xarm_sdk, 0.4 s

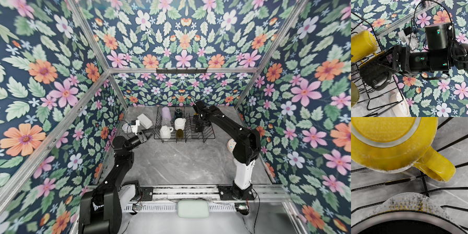R 437 -136 139, 41 -12 -90, -23 -97 2, 82. L 293 197 252, 56 -83 5, -42 -23 88, 94. Camera -48 64 801, 63 0 -77, -1 -100 0
right.set_servo_cartesian([437.0, -135.9, 138.6, 178.6, -25.3, -12.7])
right.set_gripper_position(735)
left.set_servo_cartesian([292.9, 197.4, 252.4, 86.8, -28.4, 35.7])
left.set_gripper_position(842)

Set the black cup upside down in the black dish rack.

right.set_servo_cartesian([436.1, -138.4, 140.3, 180.4, -27.4, -14.0])
right.set_gripper_position(369)
left.set_gripper_position(848)
